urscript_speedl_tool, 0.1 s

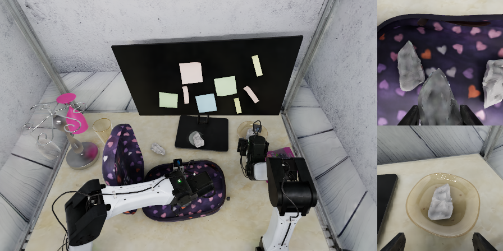R 268 820 601, 18 44 88, 98 0 -20, 73. L -53 807 368, -10 85 52, 99 3 16, 43. Camera 888, -2 76 65, 100 3 0

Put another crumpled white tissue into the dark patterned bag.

speedl(in_tool([0.000, 0.000, 0.000, 0.00, 0.00, 0.00]), a=5) # right
rq_move(40) # right
speedl(in_tool([-0.025, -0.007, 0.038, 0.04, -0.01, 0.01]), a=5) # left
rq_move(128) # left
